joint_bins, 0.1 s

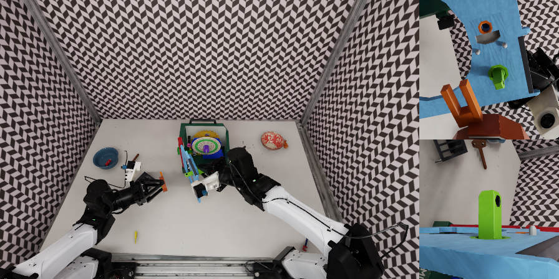R joints 36 72 49 -5 -19 -84, 286 -27 225, 48 76 -45, 46 21 86, 20. L joints -13 54 14 38 53 -72, 231 113 216, 40 -92 -3, -23 -13 97, 48. Camera -109 -52 870, 64 0 -77, 0 -100 0

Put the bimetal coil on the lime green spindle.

128 128 128 128 128 128 0 128 128 128 128 127 129 16
